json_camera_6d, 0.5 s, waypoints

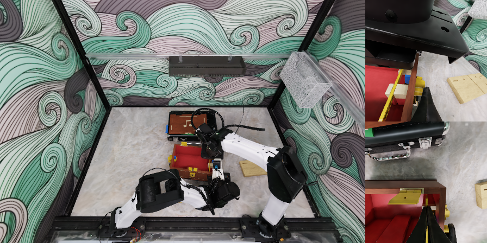R 139 171 873, 4 40 91, 99 10 -8, 3. L 182 223 845, 23 -54 81, 95 -4 -30, 0. Camera 871, 0 -65 -76
{"right": {"position": [0.139, 0.171, 0.873], "rotation": [0.129, -0.909, 0.397, 0.991, 0.103, -0.084], "gripper": 0.003}, "left": {"position": [0.182, 0.223, 0.845], "rotation": [-0.198, -0.838, -0.509, 0.952, -0.042, -0.302], "gripper": 0.000}}

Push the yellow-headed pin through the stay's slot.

{"right": {"position": [0.138, 0.171, 0.874], "rotation": [0.127, -0.908, 0.399, 0.992, 0.105, -0.075], "gripper": 0.000}, "left": {"position": [0.179, 0.224, 0.846], "rotation": [-0.198, -0.833, -0.517, 0.956, -0.049, -0.288], "gripper": 0.000}}
